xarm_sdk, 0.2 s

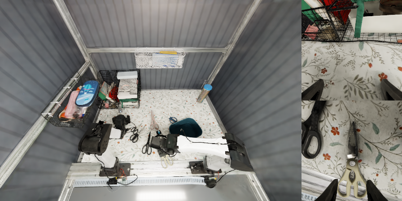R 101 -24 70, 13 5 -99, 35 -94 0, 45. L 391 322 33, 84 26 -47, 21 -96 -17, 90. Camera -51 59 798, 63 -1 -77, -2 -100 -1
right.set_servo_cartesian([101.2, -24.0, 70.0, -179.8, -8.2, 20.5])
right.set_gripper_position(423)
left.set_servo_cartesian([390.8, 322.3, 33.1, -160.7, -59.9, -4.7])
left.set_gripper_position(850)

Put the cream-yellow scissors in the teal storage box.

right.set_servo_cartesian([106.4, -20.5, 70.1, -179.7, -9.7, 19.8])
right.set_gripper_position(434)
left.set_servo_cartesian([390.8, 322.3, 33.2, -160.7, -60.0, -4.7])
